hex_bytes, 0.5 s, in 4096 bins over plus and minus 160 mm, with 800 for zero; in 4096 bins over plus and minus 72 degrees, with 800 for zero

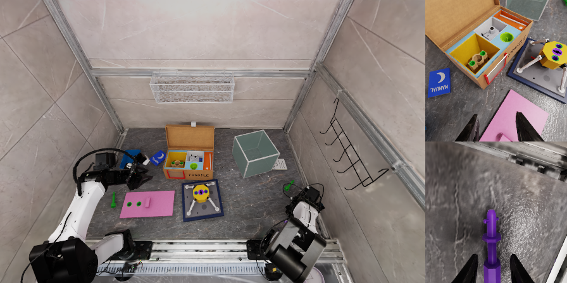R 408 875 259, 30 95 8, 28 0 -96, 36. L -288 705 398, 60 65 47, 62 -1 -78, 40. Camera 905, 1 76 65, 100 -1 0

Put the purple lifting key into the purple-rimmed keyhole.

8018078838007FB7FBAE9800800800800800800946
